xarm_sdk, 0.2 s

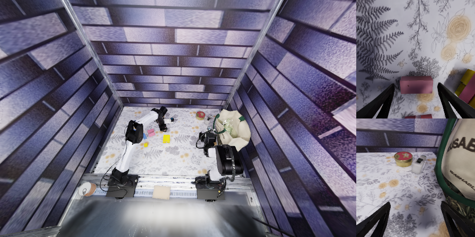R 369 -327 79, 89 -17 -43, -16 -98 7, 94. L 454 64 24, 6 -19 -98, -95 -33 1, 84. Camera -126 -69 894, 63 0 -78, 2 -100 2
right.set_servo_cartesian([369.3, -327.5, 79.2, 170.8, -64.2, -0.9])
right.set_gripper_position(850)
left.set_servo_cartesian([454.4, 63.6, 23.7, 179.7, -11.5, -71.0])
left.set_gripper_position(761)

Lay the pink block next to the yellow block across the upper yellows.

right.set_servo_cartesian([369.4, -327.5, 79.3, 170.9, -64.2, -1.0])
left.set_servo_cartesian([453.6, 64.7, 17.4, 179.3, -10.8, -70.8])
left.set_gripper_position(765)
